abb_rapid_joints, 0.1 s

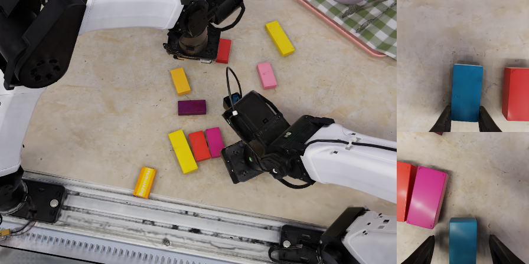R joints 54 75 28 -25 4 16, 158 -121 18, 27 21 -94, 59 -80 -1, 65. L joints -42 128 94 -42 -13 -41, 381 16 20, 34 1 -94, 1 -100 0, 29. Camera -111 -66 717, 40 6 -92, 17 -99 1
T_ROB_R: MoveAbsJ [53.6,74.5,27.8,-25.2,4.2,15.5], vmax, fine, tool0;
T_ROB_R: g_MoveTo 64.7;
T_ROB_L: MoveAbsJ [-42.0,127.8,93.6,-41.8,-13.4,-41.5], vmax, fine, tool0;
T_ROB_L: g_MoveTo 29.0;

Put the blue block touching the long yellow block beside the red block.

T_ROB_R: g_MoveTo 66.1;
T_ROB_L: MoveAbsJ [-41.9,127.5,93.2,-41.9,-13.4,-42.2], vmax, fine, tool0;
T_ROB_L: g_MoveTo 18.2;
